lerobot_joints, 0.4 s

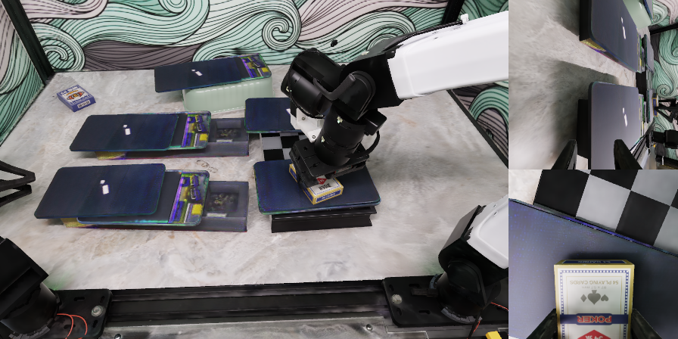R joints 46 77 46 -43 7 23, 201 -126 73, 29 11 -95, 37 -93 0, 57. L joints 58 104 51 -72 53 61, 209 385 74, 49 -72 -49, -1 -57 82, 32. Camera -218 -13 508, 71 -1 -70, -3 -100 -2
{"right_j1.pos": 45.9, "right_j2.pos": 77.4, "right_j3.pos": 45.7, "right_j4.pos": -42.7, "right_j5.pos": 7.1, "right_j6.pos": 23.5, "right_grip.pos": 63, "left_j1.pos": 58.3, "left_j2.pos": 104.4, "left_j3.pos": 51.3, "left_j4.pos": -72.2, "left_j5.pos": 53.1, "left_j6.pos": 60.6, "left_grip.pos": 35}

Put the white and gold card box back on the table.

{"right_j1.pos": 45.8, "right_j2.pos": 79.0, "right_j3.pos": 44.2, "right_j4.pos": -44.6, "right_j5.pos": 6.8, "right_j6.pos": 24.5, "right_grip.pos": 51, "left_j1.pos": 58.2, "left_j2.pos": 104.1, "left_j3.pos": 50.8, "left_j4.pos": -74.4, "left_j5.pos": 54.2, "left_j6.pos": 60.5, "left_grip.pos": 35}
